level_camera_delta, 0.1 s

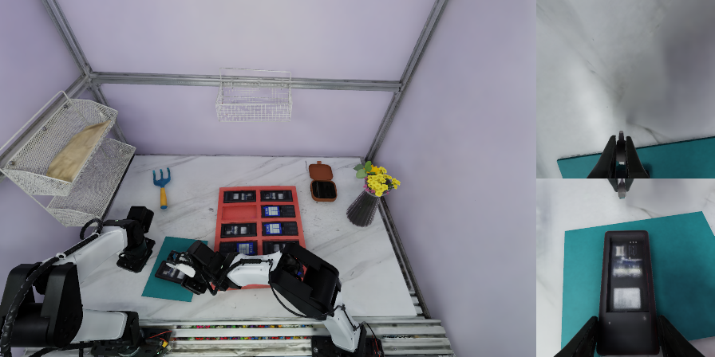R -229 833 291, -65 74 16, 25 1 97, 55. L -396 820 329, -25 97 6, 25 1 97, 9. Camera 862, 3 76 65, 100 -3 0

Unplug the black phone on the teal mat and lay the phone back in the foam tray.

R497494501501500503485 L500500500500500500491
